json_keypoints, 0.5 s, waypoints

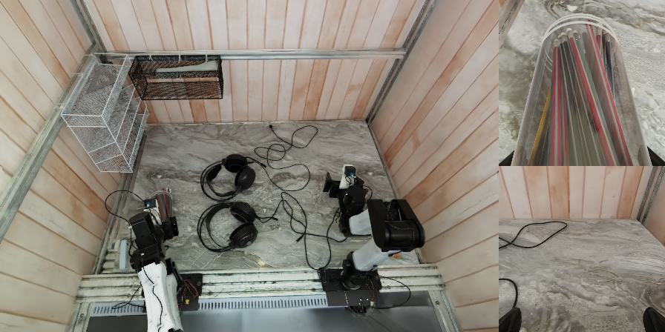R 366 -327 98, 97 -10 -21, -9 -100 3, 94. L 201 359 77, 73 13 -67, 18 -98 0, 87. Camera -192 46 986, 57 -1 -82, -3 -100 0
{"right": {"points": [248.7, -315.3, 123.4, 370.7, -270.2, 96.6, 360.3, -383.3, 100.3]}, "left": {"points": [114.1, 343.4, 158.0, 210.7, 306.8, 77.0, 191.9, 411.8, 77.3]}}

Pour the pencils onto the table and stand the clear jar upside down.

{"right": {"points": [248.7, -315.3, 123.5, 370.7, -270.2, 96.7, 360.4, -383.3, 100.5]}, "left": {"points": [111.2, 342.4, 219.2, 170.7, 300.7, 112.2, 158.9, 396.5, 111.9]}}
